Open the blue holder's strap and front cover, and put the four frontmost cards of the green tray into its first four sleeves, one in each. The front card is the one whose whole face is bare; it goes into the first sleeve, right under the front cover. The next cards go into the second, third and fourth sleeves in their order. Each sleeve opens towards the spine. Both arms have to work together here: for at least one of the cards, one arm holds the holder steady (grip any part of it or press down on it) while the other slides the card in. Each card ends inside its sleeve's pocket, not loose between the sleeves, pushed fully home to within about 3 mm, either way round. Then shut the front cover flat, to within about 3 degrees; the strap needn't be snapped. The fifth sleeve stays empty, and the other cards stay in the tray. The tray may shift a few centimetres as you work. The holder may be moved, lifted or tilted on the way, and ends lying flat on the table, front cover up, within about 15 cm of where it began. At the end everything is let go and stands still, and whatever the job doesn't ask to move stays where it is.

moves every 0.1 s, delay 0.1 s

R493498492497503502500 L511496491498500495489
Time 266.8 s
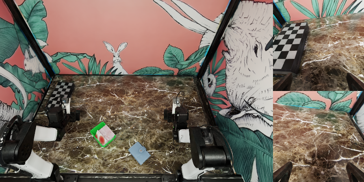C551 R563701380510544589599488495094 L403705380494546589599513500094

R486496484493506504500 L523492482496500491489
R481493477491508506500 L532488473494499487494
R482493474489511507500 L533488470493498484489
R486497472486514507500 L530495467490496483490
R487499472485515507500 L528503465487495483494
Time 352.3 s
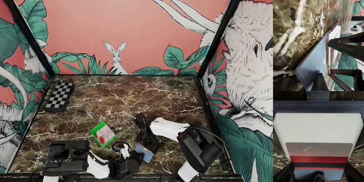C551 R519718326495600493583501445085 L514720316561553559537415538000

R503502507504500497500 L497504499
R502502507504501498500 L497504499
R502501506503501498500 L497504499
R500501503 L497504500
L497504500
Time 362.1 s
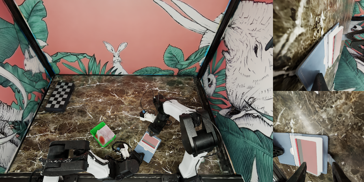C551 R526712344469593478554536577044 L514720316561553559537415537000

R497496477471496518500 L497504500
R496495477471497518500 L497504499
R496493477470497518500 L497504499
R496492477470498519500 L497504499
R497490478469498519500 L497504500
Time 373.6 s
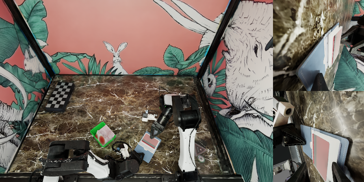C551 R525714339448560440532580551044 L514720316561553559537415537000

R488488491 L498503499
R488486491 L497504499
R487484489 L497504499
R487483489 L497504499
R486481489 L497504500
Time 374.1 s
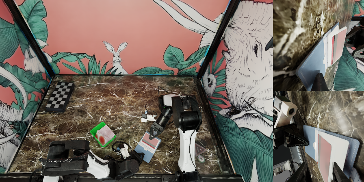C551 R524712336448561440533579552044 L514720316561553559537415537000

R488484492 L497503500
R490486495499502501500 L498503499
R492489496498503501500 L498503499
R493489496498503501500 L497504499
R493489496498502501500 L497504500
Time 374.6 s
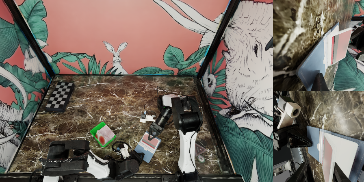C551 R522710335448561440533579552044 L514720316561553559537415537000

R493489496498502501500 L497504499
R494490496 L498503499
R496493497 L498504499
R498497498 L497504499
L497504499
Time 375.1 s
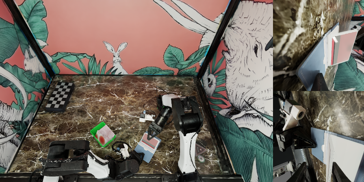C551 R521708334447560440533580550044 L514720316561553559537415537000

L497504499
L497504500
L497503500
R499499494504500498500 L497493500
R498496489508500495500 L496483500
R496494487514500493500 L488475502496501505514
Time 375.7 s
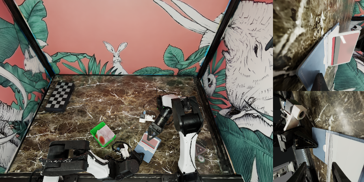C551 R520707331447560440534580549044 L513720315560554559539416538000

R495495491518500491500 L482467505494501506507
R495501495519500489500 L475463511491500507512
R495506497519501488500 L472460515489499507506
R496509502517501489500 L483458515491498501506
R496510504518502488500 L488452515491499498510
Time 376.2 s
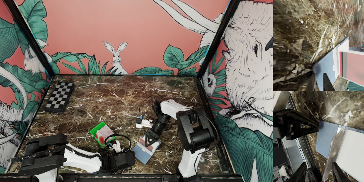C551 R517703323455575451540566564044 L495719317541577548561437549013

R495511505520503488500 L494446516491499496510
R496511506519503489500 L503441519494499492505
R495510508520503489500 L506436521495500491510
R495510511522504488500 L502438521495501493510
R495510511520503489500 L505442522497501492506
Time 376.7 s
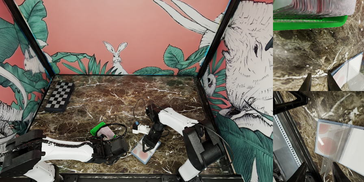C551 R515704318466587465547548574044 L481714318525592532568460561032

R496508513521504489507 L501444524497501492510
R497507518523505489507 L497447525497502494510
R498507518522504490500 L499449527499502493506
R498505519522504491506 L497452529500503493513
R497505520522505491506 L494457529501503493513
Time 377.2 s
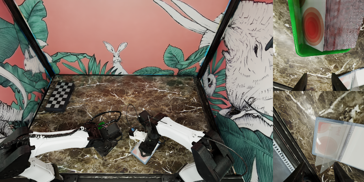C551 R514706315478596481551527582053 L468708321510599514571484568047

R496505519523504491500 L491460532501503494507
R496503519523504491506 L491465534502503494512
R496502521523505492506 L495469535504504494512
R495501522522505494500 L498475535506504494506
R495500521520505495500 L503479534507504493500
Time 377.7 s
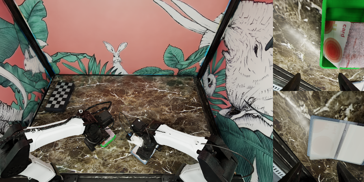C551 R514708314491600499552506586061 L454704324498600496572504570065

R495499521516505498500 L508482534509504492500
R494498521513504500500 L512484536511503491500
R494498520510504502500 L516485537513503491500
R493498518509503502500 L518485538514502490500
R493498517508502503500 L519485539515502490500
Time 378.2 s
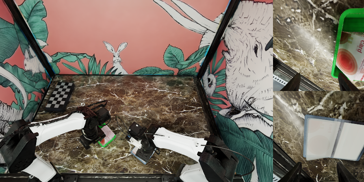C551 R515708315496600505553498585061 L448706323492599486573515567065

R492498517508502503500 L518485540516501490500
R493498515507501503500 L518486540516501490500
R495499511505501502500 L518486540516500490500
R496499507503501501500 L520485540517500490500
R498500503 L521484540518500489500
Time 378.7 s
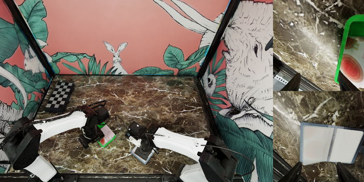C551 R513708319494599512554494584061 L446707324490598483573519566065

L523483540518501489500
L523482540519500489500
L523482539519500489500
L523483539519500489500
L521485536518500489500
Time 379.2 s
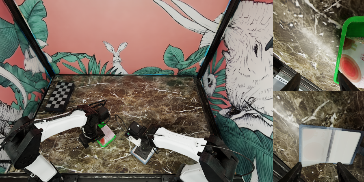C551 R513708319494599512554493584061 L447706326491598485573517566065

L517488531515500491500
L514491523512500493500
L511496517508500495500
L508499510505500496500
L505500506503500497500
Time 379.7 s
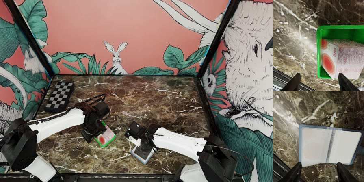C551 R513708319494599512554493584061 L451703333498600497574503567065

L503500503
hold
hold
L499501498
L499501498
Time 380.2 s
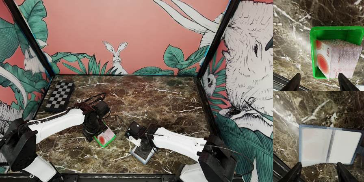C551 R513708319494599512554493584061 L452703334500600499574500567065

L499501498
L499501497
L499501497
L499501498
L499501497
R496502499506502497500 L499505498
R493505497511505493500 L499508498
R491508496515507489500 L499511499
R492508499517510489500 L501512500
R495504505516510492500 L502510501
R498503508514509495500 L502509502
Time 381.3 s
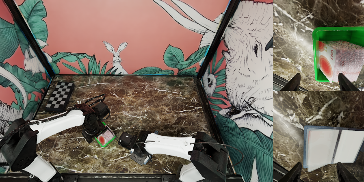C551 R510712315507597523555477580061 L451706333500600499574501567065

R499503508512508497500 L502508502
R500503506510506497500 L502508501
R500505506507503498500 L501508500
R501505507505502499500 L501508500
R502506507504501500500 L501508500
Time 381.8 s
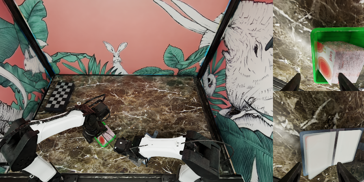C551 R509713317511594531559469574061 L451706334500600500574500567065

R503506505504501499500 L501507500
R505505503503500499500 L500508500
R507505502502500498500 L500508499
R508504502502500497500 L500507499
R507503501502500497500 L501507500
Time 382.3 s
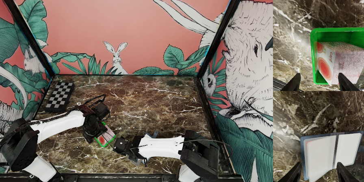C551 R508714318510594532560469574061 L451707334501600500574500567065

R507503501502500497500 L501506500
R507503501 L501506500
R505502501 L500504499
R502501501 L500502499
hold
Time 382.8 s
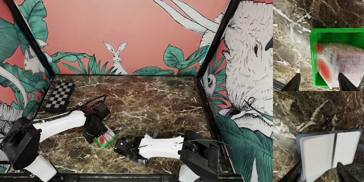C551 R509714318512593534559466573061 L452708334500600499574501567065

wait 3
R502500503 L500501500
R505500505
R507497507
R507493508 L500501500
R506488509499498502500
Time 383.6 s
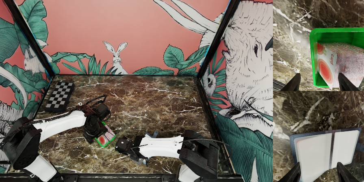C551 R511715320514593533561466572061 L452708334500600498574501567065

R506485509498497503500
R508485510494497505500
R510486509490496507500
R512488513487495509500
R513488515487494510500
